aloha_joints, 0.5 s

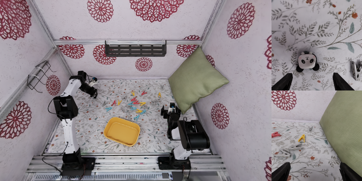R joints 0 92 11 68 8 -3, 360 -326 96, 97 -13 -21, -12 -99 8, 87. L joints 5 139 127 -63 12 32, 533 317 72, 28 -19 -94, -49 -87 3, 72. Camera -127 -61 883, 64 0 -77, -1 -100 0
[0.093, 2.429, 2.221, -1.107, 0.207, 0.562, 0.83, 0.003, 1.605, 0.186, 1.190, 0.139, -0.045, 1.00]

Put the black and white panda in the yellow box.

[0.105, 2.460, 2.253, -1.091, 0.166, 0.504, 0.84, 0.003, 1.605, 0.186, 1.190, 0.139, -0.045, 1.00]
